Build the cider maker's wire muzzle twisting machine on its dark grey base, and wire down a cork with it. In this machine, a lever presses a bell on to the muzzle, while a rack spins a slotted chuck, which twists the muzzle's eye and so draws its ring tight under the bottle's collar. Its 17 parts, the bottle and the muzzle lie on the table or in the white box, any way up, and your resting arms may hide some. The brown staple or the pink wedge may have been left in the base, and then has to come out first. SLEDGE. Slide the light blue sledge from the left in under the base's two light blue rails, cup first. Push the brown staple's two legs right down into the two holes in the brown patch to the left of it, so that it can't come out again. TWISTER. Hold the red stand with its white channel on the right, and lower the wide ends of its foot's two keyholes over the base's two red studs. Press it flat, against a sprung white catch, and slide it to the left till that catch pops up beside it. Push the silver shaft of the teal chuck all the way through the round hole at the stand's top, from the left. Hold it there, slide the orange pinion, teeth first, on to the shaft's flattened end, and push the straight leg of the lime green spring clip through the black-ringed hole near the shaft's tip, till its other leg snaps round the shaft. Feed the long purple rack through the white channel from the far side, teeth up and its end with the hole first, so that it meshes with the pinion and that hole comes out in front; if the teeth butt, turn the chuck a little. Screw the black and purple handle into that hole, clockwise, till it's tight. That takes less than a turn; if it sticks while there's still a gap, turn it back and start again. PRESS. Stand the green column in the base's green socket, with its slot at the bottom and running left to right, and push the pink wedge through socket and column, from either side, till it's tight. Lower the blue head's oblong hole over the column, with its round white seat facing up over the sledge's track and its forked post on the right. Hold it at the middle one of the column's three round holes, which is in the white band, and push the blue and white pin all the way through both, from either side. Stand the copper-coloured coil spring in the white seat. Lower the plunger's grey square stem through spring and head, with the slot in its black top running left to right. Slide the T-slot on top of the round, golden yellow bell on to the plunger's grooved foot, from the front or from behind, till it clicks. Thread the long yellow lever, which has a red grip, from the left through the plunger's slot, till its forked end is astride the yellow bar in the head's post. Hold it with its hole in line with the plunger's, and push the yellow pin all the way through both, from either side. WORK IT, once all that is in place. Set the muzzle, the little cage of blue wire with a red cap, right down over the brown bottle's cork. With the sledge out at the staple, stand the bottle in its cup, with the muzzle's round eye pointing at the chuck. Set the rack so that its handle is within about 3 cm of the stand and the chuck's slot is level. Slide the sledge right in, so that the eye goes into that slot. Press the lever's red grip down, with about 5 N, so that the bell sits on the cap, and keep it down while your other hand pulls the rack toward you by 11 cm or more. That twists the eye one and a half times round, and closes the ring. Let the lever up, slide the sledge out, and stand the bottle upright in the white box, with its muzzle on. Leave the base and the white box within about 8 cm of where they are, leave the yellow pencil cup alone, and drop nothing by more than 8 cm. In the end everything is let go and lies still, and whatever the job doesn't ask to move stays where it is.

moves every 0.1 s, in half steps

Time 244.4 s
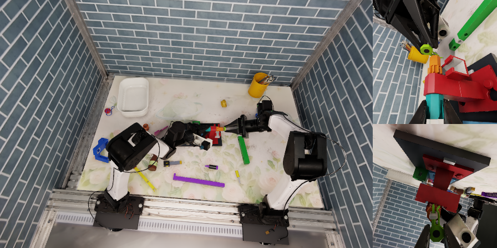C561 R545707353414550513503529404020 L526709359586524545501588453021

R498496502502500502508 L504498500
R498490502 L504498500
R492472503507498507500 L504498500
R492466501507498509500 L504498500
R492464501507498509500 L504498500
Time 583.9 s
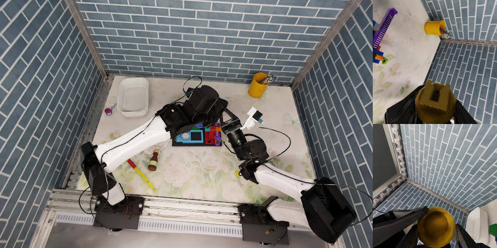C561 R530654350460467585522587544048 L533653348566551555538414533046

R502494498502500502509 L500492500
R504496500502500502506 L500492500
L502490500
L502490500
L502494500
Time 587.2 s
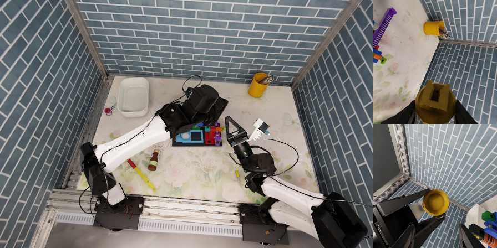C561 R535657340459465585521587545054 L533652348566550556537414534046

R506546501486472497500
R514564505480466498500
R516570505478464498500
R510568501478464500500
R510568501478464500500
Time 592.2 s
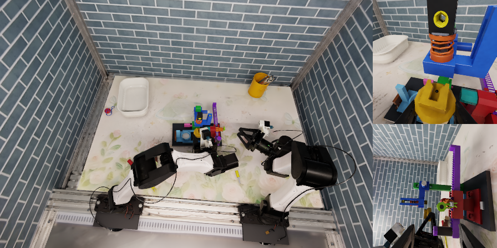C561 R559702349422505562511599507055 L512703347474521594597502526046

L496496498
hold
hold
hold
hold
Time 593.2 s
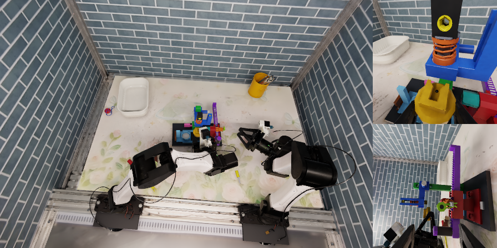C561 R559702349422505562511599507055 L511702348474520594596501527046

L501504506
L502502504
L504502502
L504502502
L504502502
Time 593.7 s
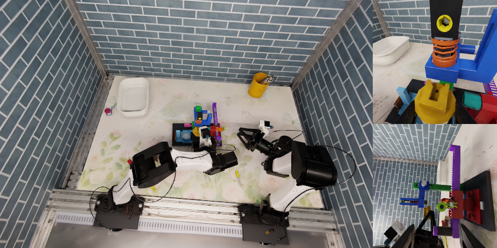C561 R559702349422505562511599507055 L511702348474520594596502527045

hold
hold
hold
hold
hold
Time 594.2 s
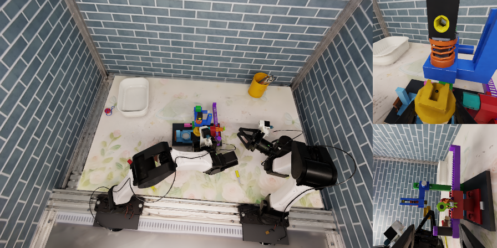C561 R559702349422505562511599507055 L511702349474520594596502526045

hold
L502502500500502498490
L502502502
L500500504
L503498508
L503500508
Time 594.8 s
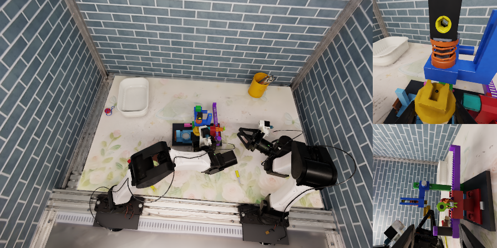C561 R559702349422505562511599507055 L511702349474520595597501526045

L503502510
L503504510
L501504512
L499504516
L499502512
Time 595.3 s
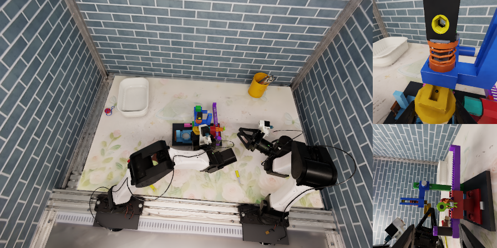C561 R559702349422505562511599507055 L511702351474520594597502526045

L503500506
L506500499
L504500500
L504500500
L504500500
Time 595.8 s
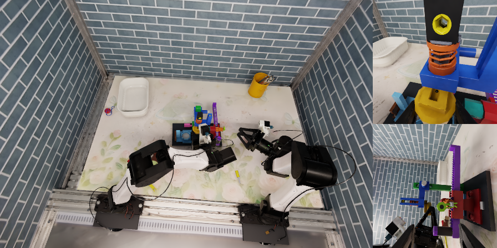C561 R559702349422505562511599507055 L511702352474520594597502526045

hold
hold
hold
hold
L502500500496500500490
L502500500494498501490
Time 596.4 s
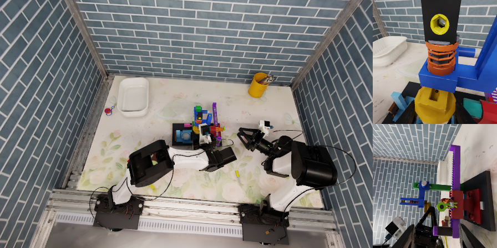C561 R559702349422505562511599507055 L511702352475521594597502526045

L502500504
L503498510
L501502512
L499502514
L501502512
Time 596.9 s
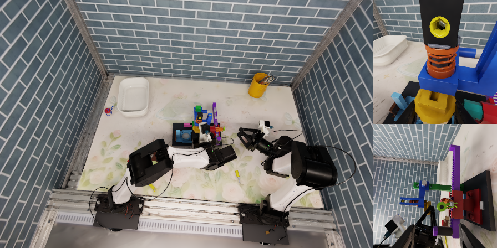C561 R559702349422505562511599507055 L511702353474523594597502526045

L503502510
L503502508
L501502506
L501502506
L501502506
L501502506
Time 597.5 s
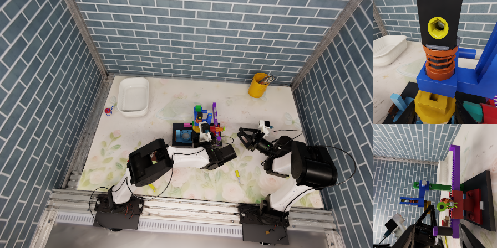C561 R559702349422505562511599507055 L511702353474523594597502526045

L502502504
hold
hold
hold
hold
L500504500
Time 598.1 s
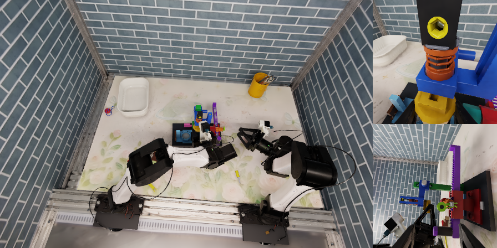C561 R559702349422505562511599507055 L511702354474523594596501526045

L500504500
hold
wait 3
L500500504502500500490
L501496508
L501498512
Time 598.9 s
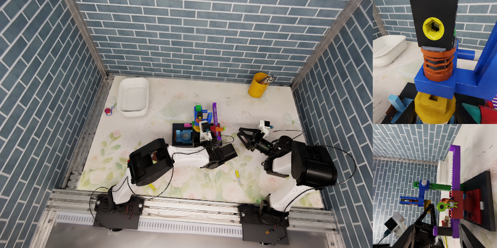C561 R559702349422505562511599507055 L512702354474523594597502526045

L501498514
L500498518
L498500518
L497500516
L495500516
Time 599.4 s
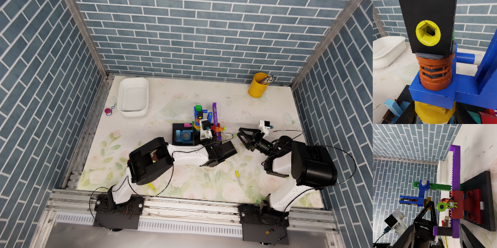C561 R559702349422505562511599507055 L512702357474523594596502526045

L493498517502498498490
L490496519504496496490
L489496515504496496490
L493496511504498496490
L493496511504498496490
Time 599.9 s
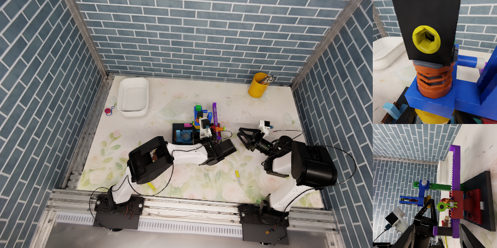C561 R559702349422505562511599507055 L512702358473522594596502527045

L493496511504496496490
L493496511501498494490
L493496511501498494490
L493496511501496494490
L493494511501498494490
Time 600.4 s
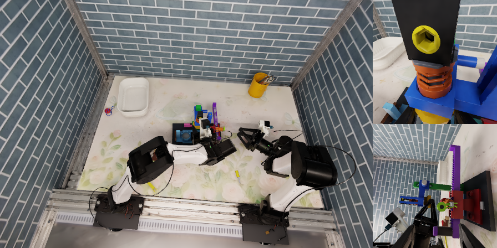C561 R559702349422505562511599507055 L512702358473522594596502527045

L493496511501498494490
L493494511501498494490
L493494511
L493494511
L493494511
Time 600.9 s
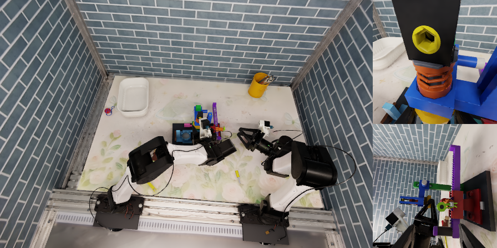C561 R559702349422505562511599507055 L512702358473522594596502527046

L493494511
L500498502500500498490
L506500495500502500490
L506500495500502500514
L506500495500502500505
L504500496
L505500494
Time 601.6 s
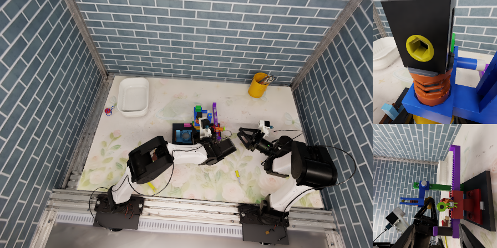C561 R559702349422505562511599507055 L512701358473522594596501527050

L505502494
L503502494
L503500494
L502502496500500502514
L502502496500500502514
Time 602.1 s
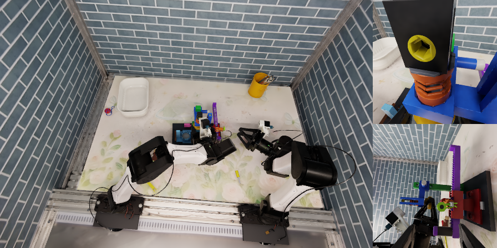C561 R559702349422505562511599507055 L512701358473522594596501527060

L500502498500500502508
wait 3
L498502496
L494502497
L495500484498498502500
L494498472
L499494462
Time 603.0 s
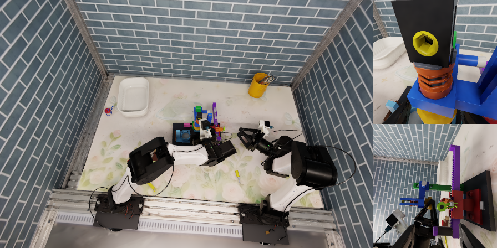C561 R559702349422505562511599507055 L511702357473522594596502527064

L502490458
L501494460498498502500
L497496460496496502500
L488498459490494501500
L480498458484494497500
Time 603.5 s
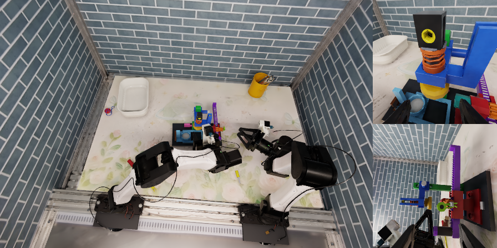C561 R559702349422505562511599507055 L514700349473523594596501527064

L463494447469490491500
L448494438456488484500
L442482431450486476500
L439464425447486470500
L437464425447486468500
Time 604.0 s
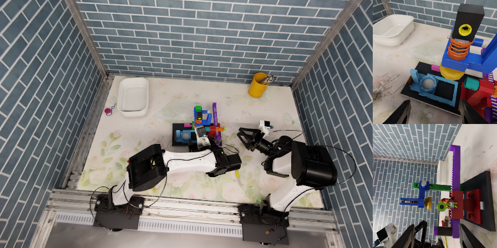C561 R559702349422505562511599507055 L508696338474546585595495532064

L435478425447488472500
L432498432444488477500
L430508438444490477500
L427514444444490475500
L425516450443492473500
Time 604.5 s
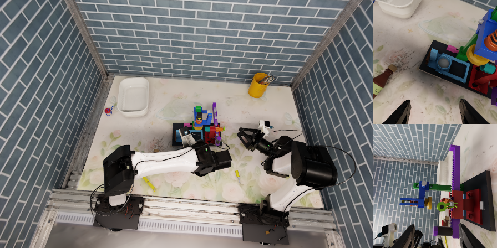C561 R559702349422505562511599507055 L497694327479571567591489540064

L424522460443492471496
L429528464443496469500
L431536468443498469494
L433542472443502469500
L436544475445504467495
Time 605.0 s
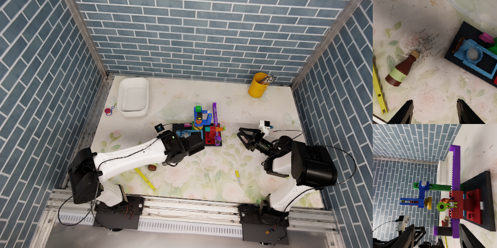C561 R559702349422505562511599507055 L479699324487590541586489551056

L436544475447506466500
L464530475459508471500
L468528477461510471500
L462530479461508469500
L464526479468506473500
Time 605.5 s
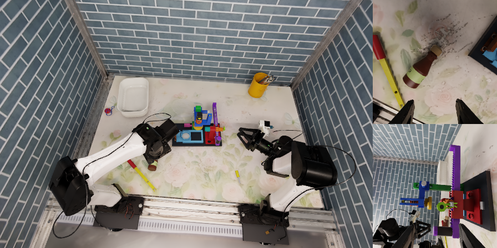C561 R559702349422505562511599507055 L466706322498599517582492557054

L460524479467506471494
L460524479467508469494
L464522481470506473500
L458524482470504473500
L458526480467506471500
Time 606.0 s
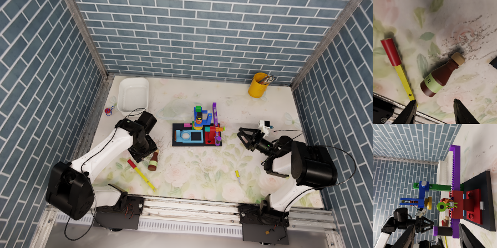C561 R559702349422505562511599507055 L455711322509600500579492561049

L462526479470504475500
L456530478468502475493
L458526480468502473493
L464522481472500474500
L468520481474498476500
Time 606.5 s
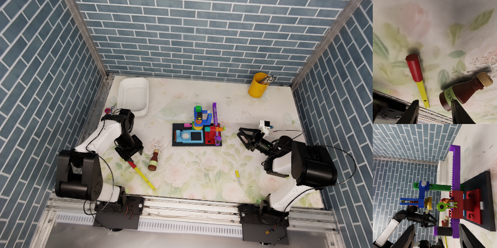C561 R559702349422505562511599507055 L442718322518597483574498567042

L478512482478500476500
L483508483480498476500
L485504487482498479500
L493498493488498481500
L498494498490498483500
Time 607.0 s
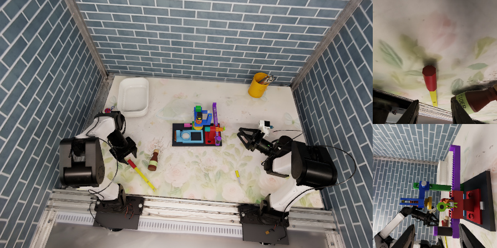C561 R559702349422505562511599507055 L436722320524593472573502568042

L498494496492496483500
L498494496490494483500
L499494494491494485500
L500494496491494485500
L506492495493494485500
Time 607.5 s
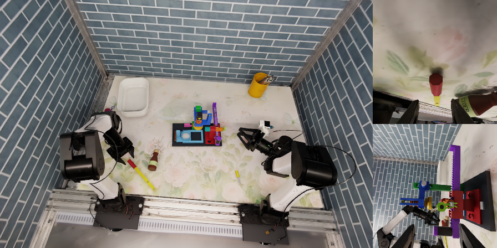C561 R559702349422505562511599507055 L433723321527591468572503569042

L508488495495496486500
L513486493497496488500
L514486495497496488500
L513486493497496488500
L513486493497496488500
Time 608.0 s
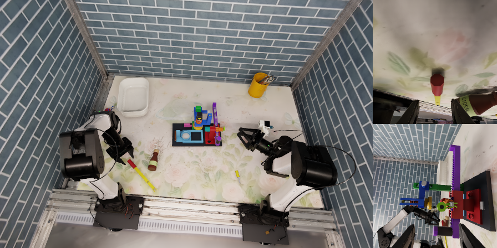C561 R559702349422505562511599507055 L433723320529590467572502569042

L512488495499496490500
L510490497499496492500
L506494499
L502496502
hold
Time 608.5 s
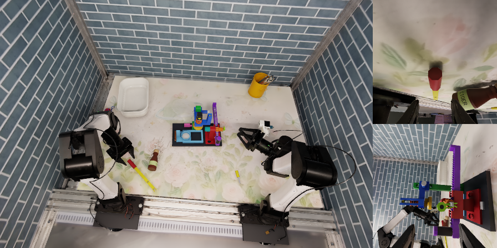C561 R559702349422505562511599507055 L434722320534588466571500571042

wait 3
L506516499504500502500
L512530499506500503500
L514538499506500503500
L513540493
L514536495
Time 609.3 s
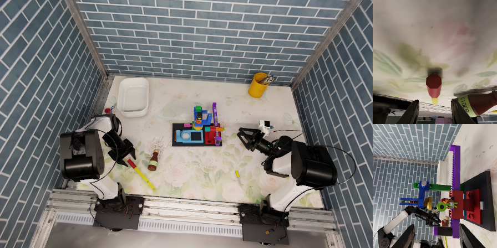C561 R559702349422505562511599507055 L435725319533589468571499571042

L513534493
L512528495
L511524493500500500500
L509524489
L511524485496500500500
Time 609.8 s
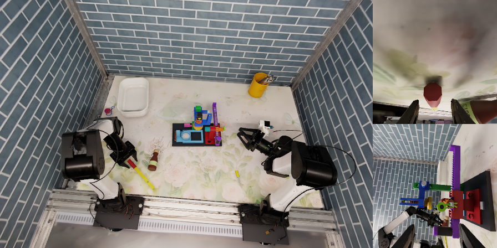C561 R559702349422505562511599507055 L436729318533589469571498571042

L510524481
L511520487
L507518489
L507514493
L505514494496500500481
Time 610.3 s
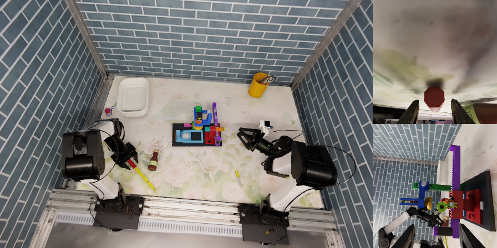C561 R559702349422505562511599507055 L437730317533589469571498571038

L505512492496500500481
L505512492496500500490
L505512492
L503510494
L502506498
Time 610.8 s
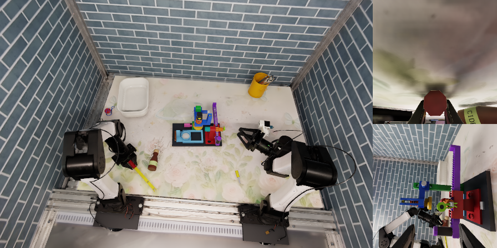C561 R559702349422505562511599507055 L438731316533589467571500571024

L500502500498500500485
L500500500500500500485
L500498498500500500492
L500498500500500500492
L500500500500500500492
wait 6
L501466492496498498490
L503432488494496497490
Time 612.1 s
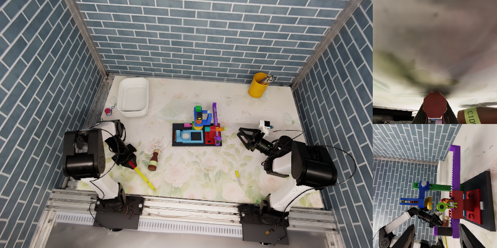C561 R559702349422505562511599507055 L438731316533588467571500571017

L510402501507492491490
L518388521523488486490
L523386528535484483490
L525388530538482481490
L523396534540480478490
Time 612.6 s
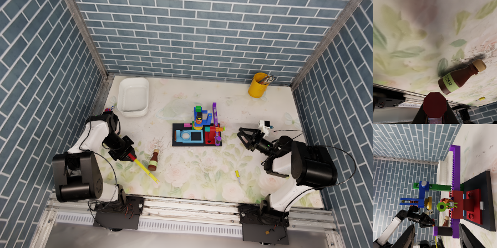C561 R559702349422505562511599507055 L441712320541590486566481573017

L522402540542480478490
L522412546544480478490
L523418554546480480490
L525426562552480479490
L526428572558480479490
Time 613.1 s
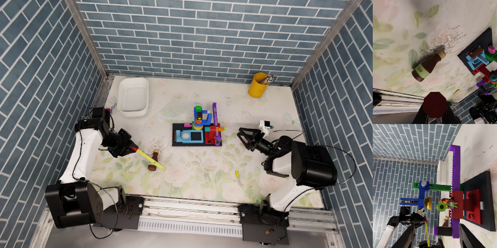C561 R559702349422505562511599507055 L446698327551585514553456572017

L529438576560480479490
L528448572558480479490
L528458570554482479490
L526460570553484481490
L522458570553484483490
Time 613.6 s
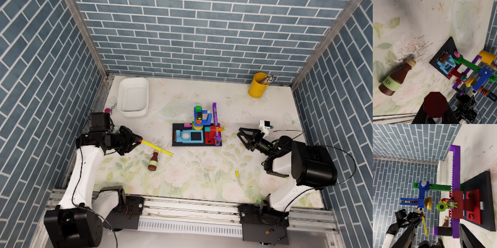C561 R559702349422505562511599507055 L451695335556572541539433564017

L520456569553486483490
L518452567555486485490
L518446565555486485490
L517442563555486485490
L512438563555484487490
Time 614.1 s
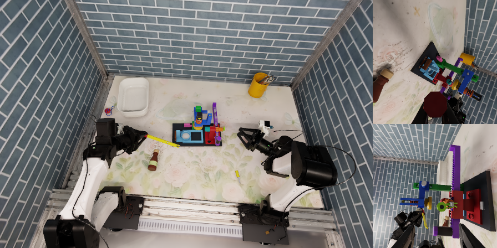C561 R559702349422505562511599507055 L456694341559557557528419552017

L509434561557482487490
L507430560557482487490
L507426558559480487490
L505420556559480487490
L505416554561480487490
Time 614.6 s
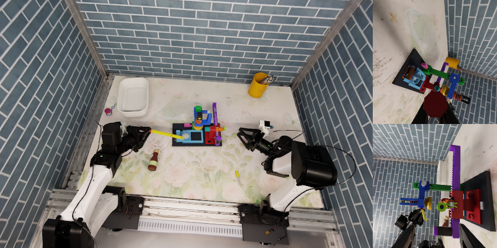C561 R559702349422505562511599507055 L460693346558541571519409538018

L502410550561480485490
L500406546561480485490
L500404542561480485490
L499404540559480485490
L499406536557480483490
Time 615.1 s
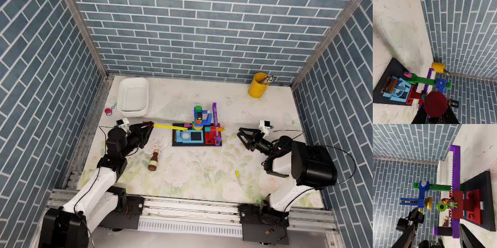C561 R559702349422505562511599507055 L463689352555523581511403520018

L499410530553482485490
L498416526549484486490
L500420522545486486490
L502428520541486488490
L505432516535488489490
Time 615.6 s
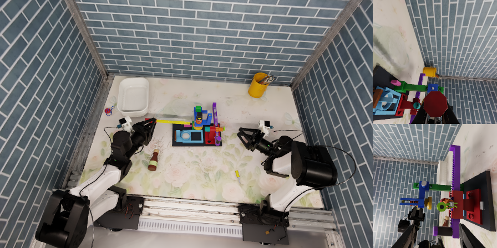C561 R559702349422505562511599507055 L466687355552512585506401510018

L507432511533488491490
L505434510529490491490
L505438510527490492490
L503444510523492492490
L505444508523492492490
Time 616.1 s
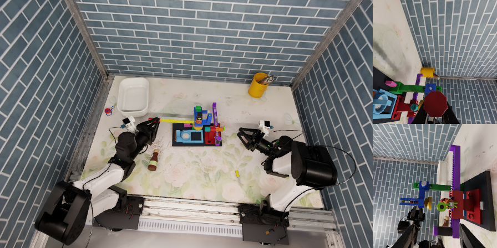C561 R559702349422505562511599507055 L469686355551509586506400507018

L507442507523494492490
L503440508523494492490
L497440510523492492490
L493438511523492492490
L493438511523494492490
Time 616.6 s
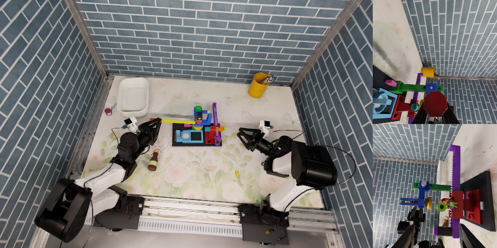C561 R559702349422505562511599507055 L471687355551509586506400507018

L493438509523494492490
L495438508523494492490
L495440508521494492490
L497448506520496494490
L498458504516498495490
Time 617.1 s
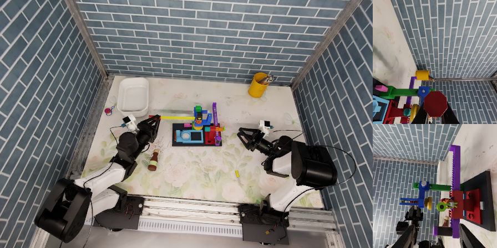C561 R559702349422505562511599507055 L470682357548502587503400500018

L500474500510500497490
L500488498
hold
hold
L502506500
